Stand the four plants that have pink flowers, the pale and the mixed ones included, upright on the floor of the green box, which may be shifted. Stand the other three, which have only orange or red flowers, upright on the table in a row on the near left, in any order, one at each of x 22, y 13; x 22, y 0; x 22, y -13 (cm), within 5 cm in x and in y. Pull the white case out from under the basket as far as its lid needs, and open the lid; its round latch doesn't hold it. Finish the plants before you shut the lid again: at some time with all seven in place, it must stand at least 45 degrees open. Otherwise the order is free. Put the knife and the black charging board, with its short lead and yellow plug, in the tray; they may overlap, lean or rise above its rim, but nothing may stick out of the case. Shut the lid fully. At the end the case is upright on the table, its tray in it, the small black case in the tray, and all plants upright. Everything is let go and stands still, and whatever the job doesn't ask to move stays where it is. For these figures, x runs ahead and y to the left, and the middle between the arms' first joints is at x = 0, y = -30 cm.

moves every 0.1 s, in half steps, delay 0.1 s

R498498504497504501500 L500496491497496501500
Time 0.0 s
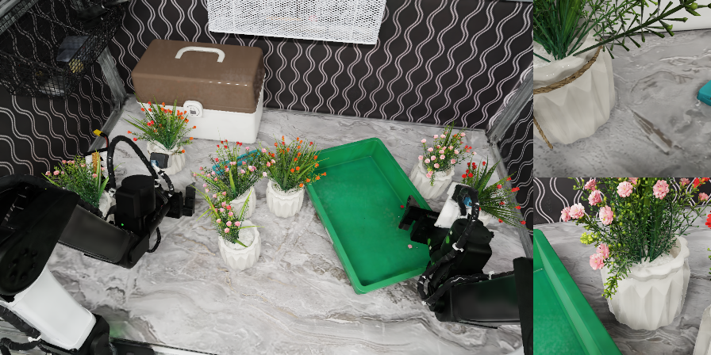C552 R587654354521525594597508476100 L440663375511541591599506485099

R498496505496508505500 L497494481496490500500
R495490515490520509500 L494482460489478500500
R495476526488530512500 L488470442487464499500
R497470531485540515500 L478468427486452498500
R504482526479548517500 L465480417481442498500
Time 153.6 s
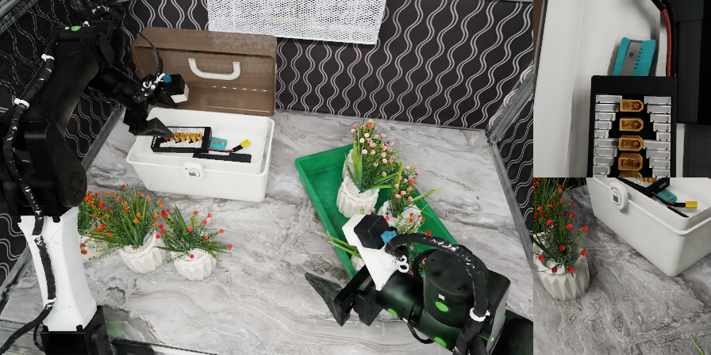C552 R520618307434537566571501571100 L444630392557580518498523403079

L497476492
L497476497
L498476499506500501500
L497476501508500501500
L497476501508500501500
L497476501508500501500
L497478501508500501500
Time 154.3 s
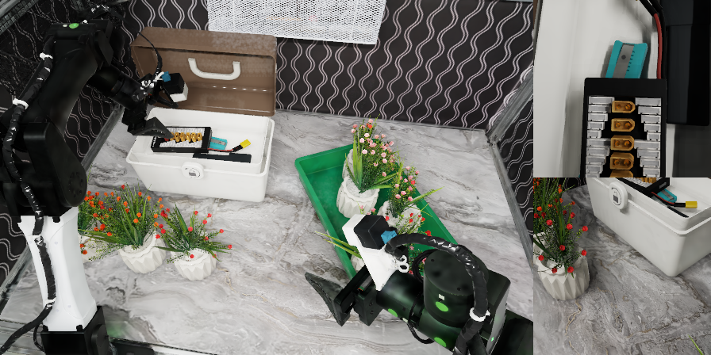C552 R520618307434537566571501571100 L444629391557580517498521402079

L497482501
L498492499
hold
L497506501
L497508501
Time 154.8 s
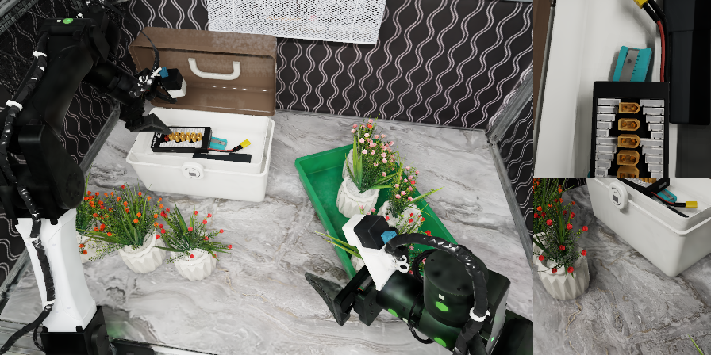C552 R520618307434537566571501571100 L444625391557580519498525403079

L497508501
L497508501
L497506501
L497506501
L497506501
L497506501
L498500495
L499492487498498499500
L513478480497488497500
L526460472499478493500
L545452478501464487500
L560450492503454484500
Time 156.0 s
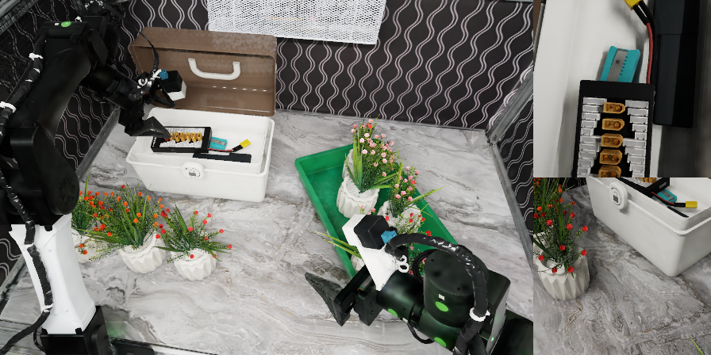C552 R520618307434537566571501571100 L445624387557580520504521402079

L568460508502448481466
L567468525503442479466
L564476537503438479482
L562476543503436477500
L564470548508436477500
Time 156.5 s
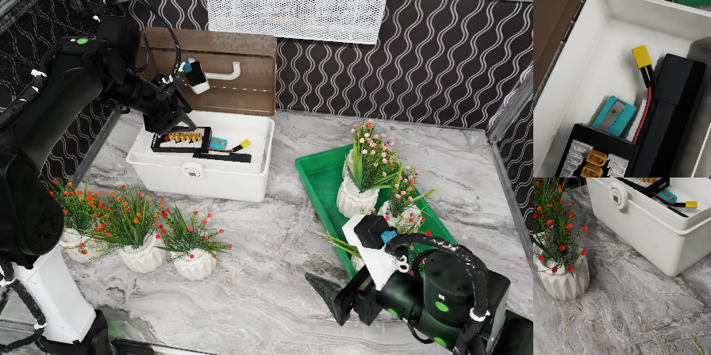C552 R520618307434537566571501571100 L458620383555576534533518407046

L561466549511436476500
L561466549513434475500
L561464551513434475500
L561464551516434474500
L560462553517434472500
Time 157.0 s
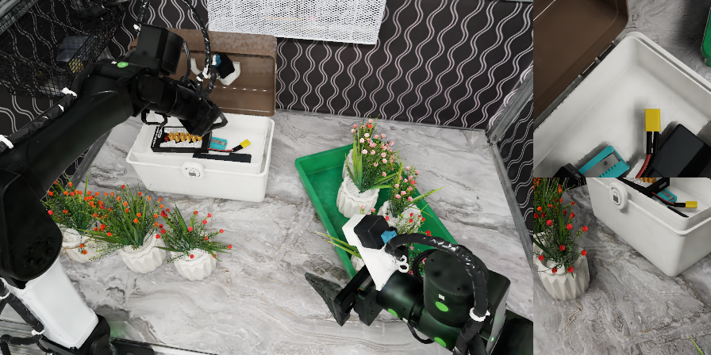C552 R520618307434537566571501571100 L473620387548571552562514423046

L558464552518432473500
L557466554518432473500
L558474556518432475500
L558480563518432475500
L560478566520432474500
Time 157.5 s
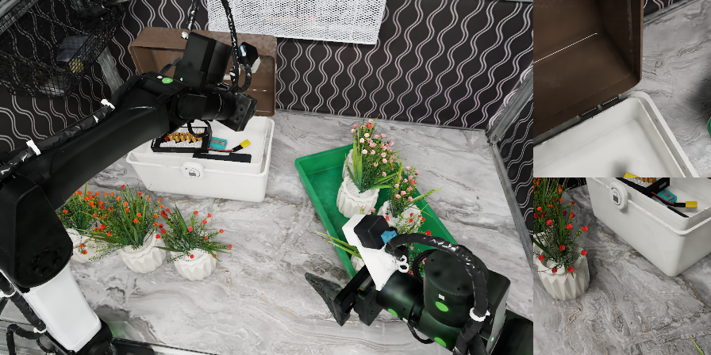C552 R520618307434537566571501571100 L486617390534563569585510449046

L559472565523432473500
L552468566522438475500
L543470567520444478500
L524476570516458483500
L506488570510470491500
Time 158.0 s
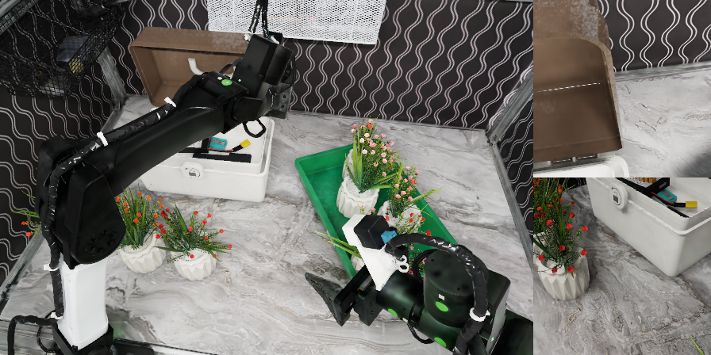C552 R520618307434537566571501571100 L500614400518553583597503477046

L496498573506480496500
L495502575503486499500
L496508564502490501500
L500512550499492502500
L503516528498496504460
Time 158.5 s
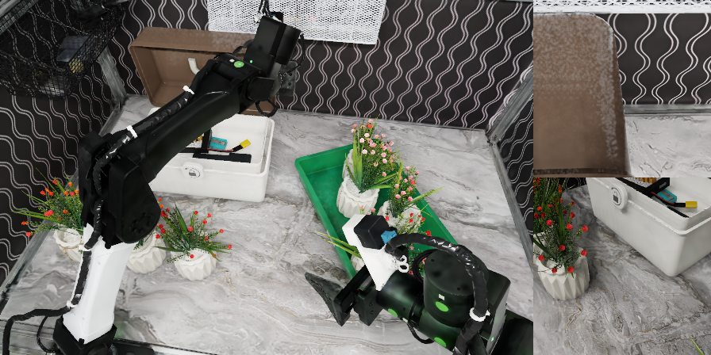C552 R520618307434537566571501571100 L501610412512549586599500486046

L505516518499498502460
L502518510499498502476
L501518512499498502495
L501518512
L501518512
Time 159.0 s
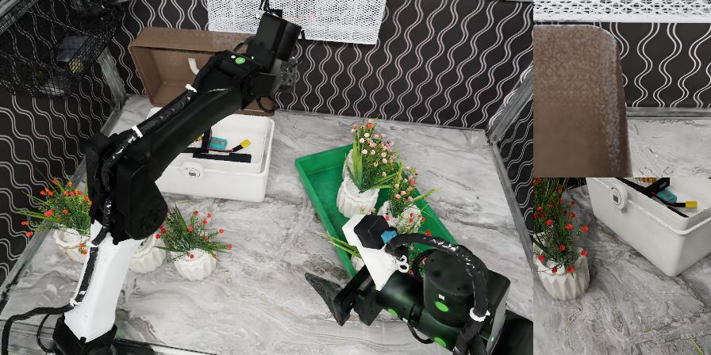C552 R520618307434537566571501571100 L501610413512550586599499487005

L502518505505498502496
L501518498512498503496
L498518479526500501496
L496520459534502502496
L496524450544502504497
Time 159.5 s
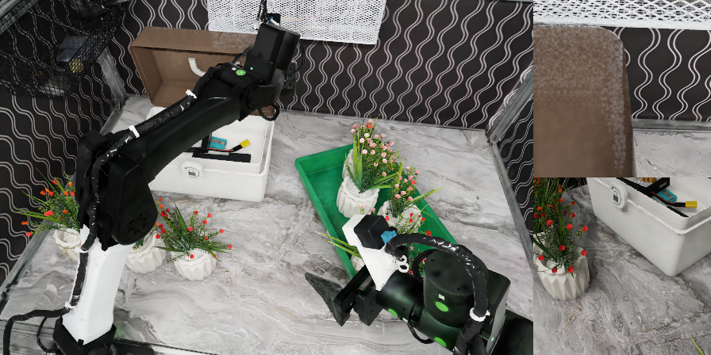C552 R520618307434537566571501571100 L501610412511541591599496489005

L495524447547500503497
L494530449549500504497
L496534455544500504497
L496532465534500506497
L497532472527500508497
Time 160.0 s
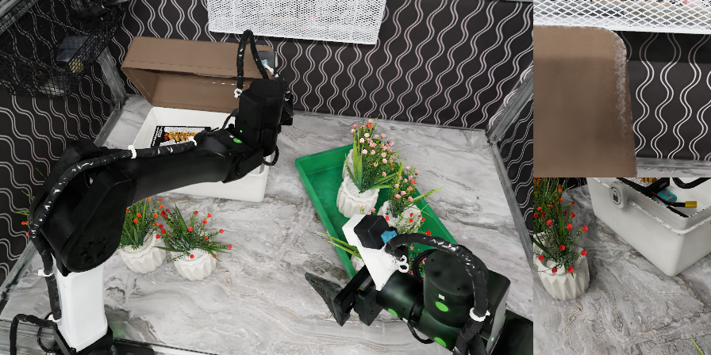C552 R520618307434537566571501571100 L499612401511509599599496489004

L500532476523502508497
L500532480520502509497
L499532482517500510497
L500532485516500509497
L500530489510502511497
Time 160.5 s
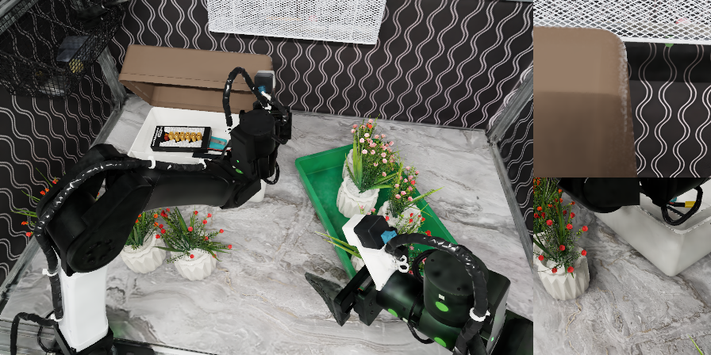C552 R520618307434537566571501571100 L499614397511494599599495489004

L500530489510502511497
L501532487510502511497
L500530489509502510497
L501528494504502511537
L501526498501502512537
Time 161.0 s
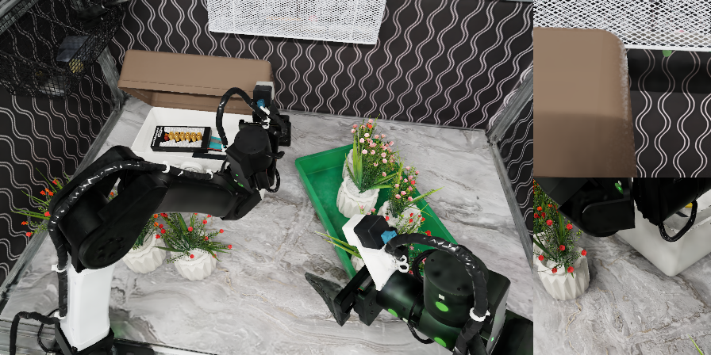C552 R520618307434537566571501571100 L498615394511485598599496489010

L503522499500502509524
L502508496
L502500495
L502498496
L502496496
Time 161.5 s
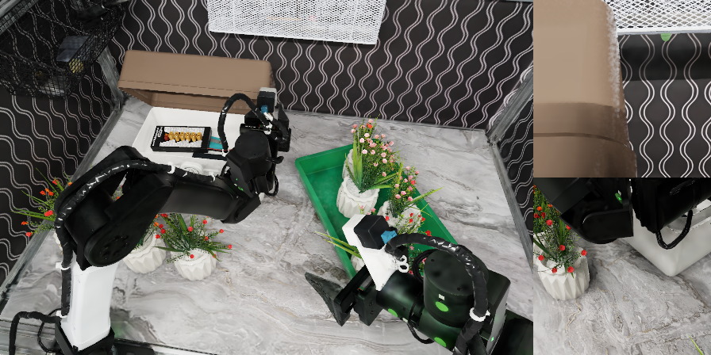C552 R520618307434537566571501571100 L498618395512486598599502489039

hold
hold
hold
hold
L499508493
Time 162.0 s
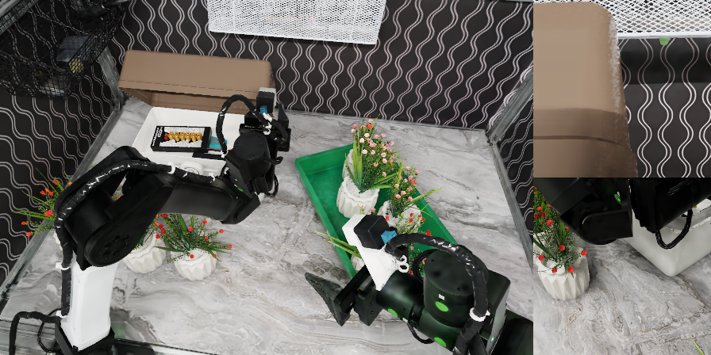C552 R520618307434537566571501571100 L498618394512485598599501488039

L498514484
L497514466495500502500
L495506452492500503500
L493476442487500505500
L486434437482498505500
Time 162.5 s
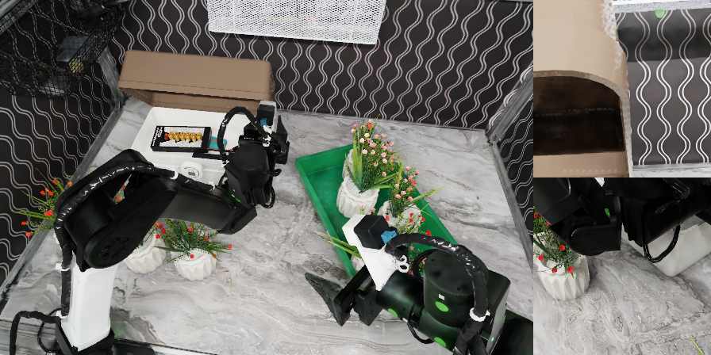C552 R520618307434537566571501571100 L498625390514491599599506486039

L480396447481496505500
L475394452475496507500
L474412469469492510500
L477424483464490512500
L471430500464482508500
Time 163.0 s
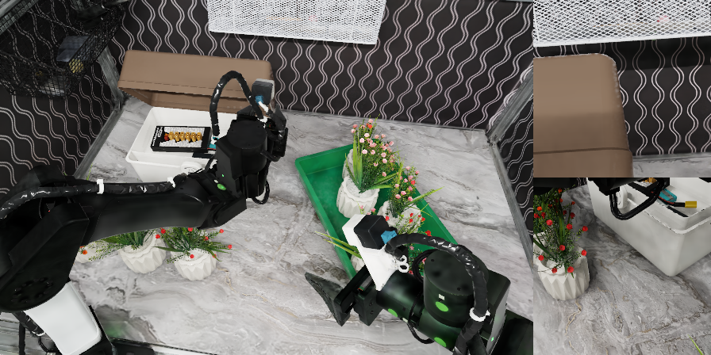C552 R520618307434537566571501571100 L496606381515501599599505485039

L463434510466476503500
L455442524469472497500
L447450536469468495500
L442470553467472496500
L440492561462478501500
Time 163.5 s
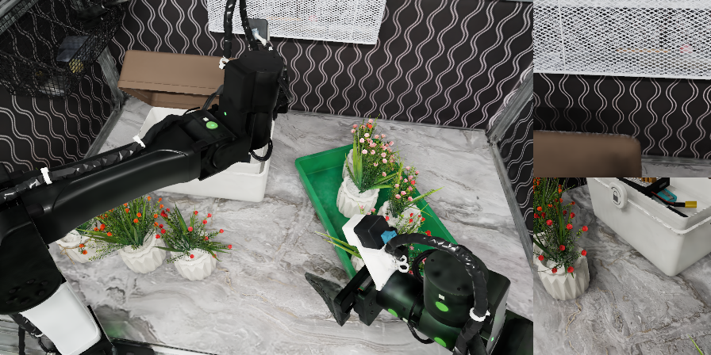C552 R520618307434537566571501571100 L493588387505515599600498495039

L442510562458492506500
L447516562457506507500
L452524560457516509500
L459530558457524509500
L472538553460526511500
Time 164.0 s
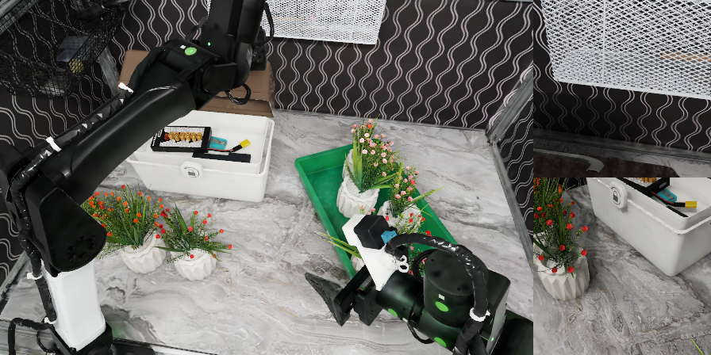C552 R520618307434537566571501571100 L482585404501534594600497500039

L479546548462526512500
L492546527471522511500
L499542513479516508500
L499534487485510509500
L499516478491506505500
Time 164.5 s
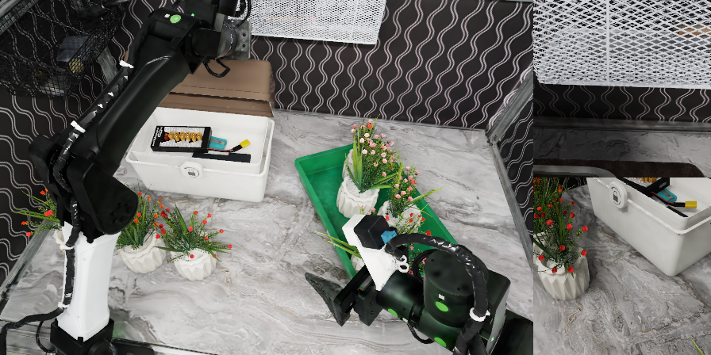C552 R520618307434537566571501571100 L479593414510550586599499490039

L493518462494502504500
L489510447
L484520432492500503500
L483524434489498504500
L484528436488496503500
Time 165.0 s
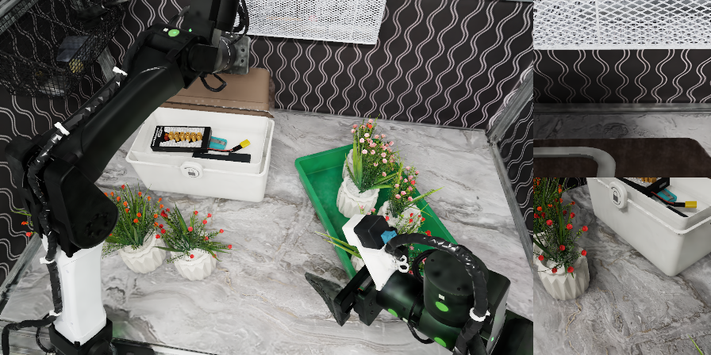C552 R520618307434537566571501571100 L479597408512552585599500486039

L483530435488496503500
L483534434488496503500
L483538434488496503500
L484538438488494503500
L483534440488494503500
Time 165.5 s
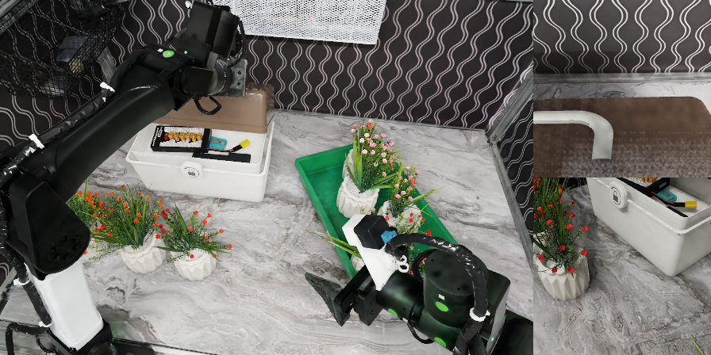C552 R520618307434537566571501571100 L477604397512557581599500486039

L482528442490494502500
L480524441493494501500
L479520443495494502500
L481516448497494501500
L483518455497494501500
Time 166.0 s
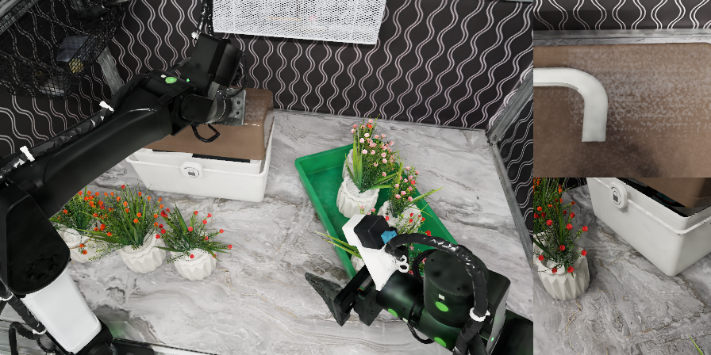C552 R520618307434537566571501571100 L476615388511565575599500486039

L483522455497494501500
L483520460497494501500
L483518464
L486506472500494500500
L486512472
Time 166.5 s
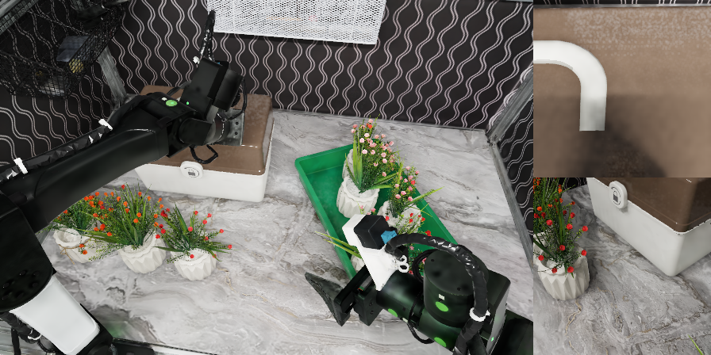C552 R520618307434537566571501571100 L476622382511567574599499486039

L485512476494496504500
L486512476494496504500
L485504474491498505540
L486496472491498505540
L482476461490498507540
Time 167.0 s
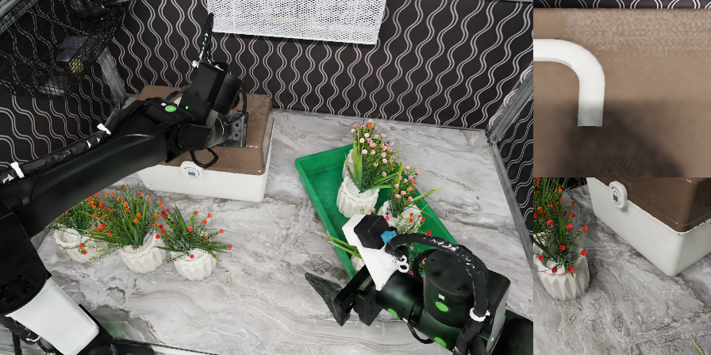C552 R520618307434537566571501571100 L476622381511565575599498487069

L479454454490496507522
L476436441493496506512
L477418438
L477420444
L474428456504494500500
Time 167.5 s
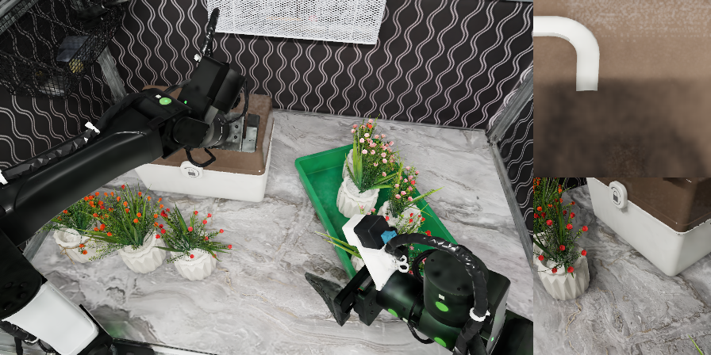C552 R520618307434537566571501571100 L476618374511570571599500485099

L474448471504492502500
L476464481503492503500
L478468486505494502500
L481466489506494501500
L483464490506494501500
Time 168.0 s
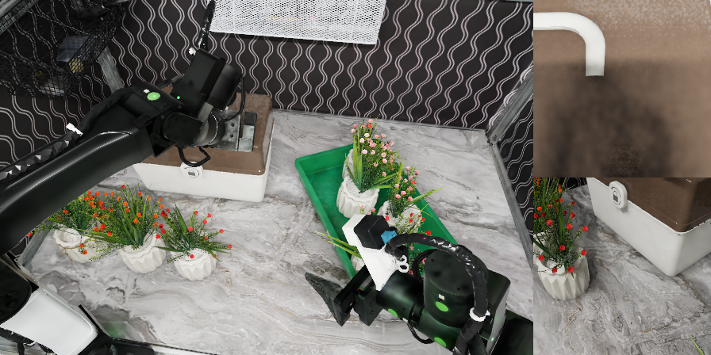C552 R520618307434537566571501571100 L475614371510570570599500486099

L483464490506494501500
L486466492507496499500
L490472493507496499500
L495486498
hold
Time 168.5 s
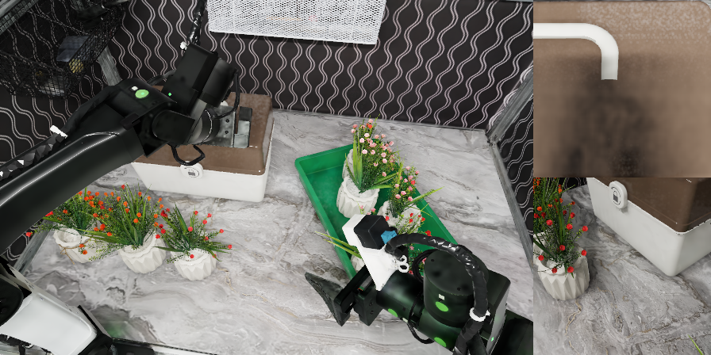C552 R520618307434537566571501571100 L473610370509568573599500488099

L501506503
L501508503
L502508501
L502506501
L501506503
L502506501
L502506501
L502506501
L502506501
L502506501
L502506501
L502506501
L502506501
L502504501
hold
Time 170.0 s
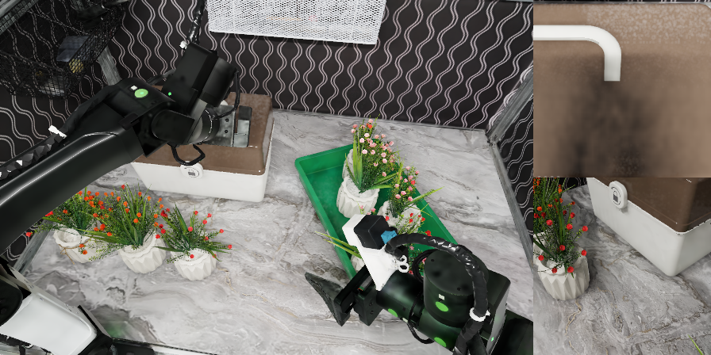C552 R520618307434537566571501571100 L473609370508568573599501489099

hold
hold
hold
hold
hold
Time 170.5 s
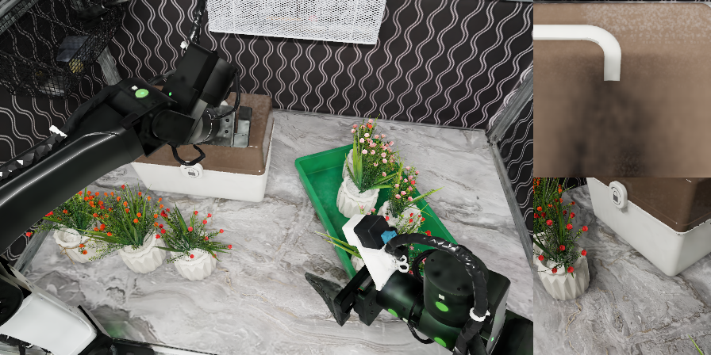C552 R520618307434537566571501571100 L473610370508568573599501489099

done
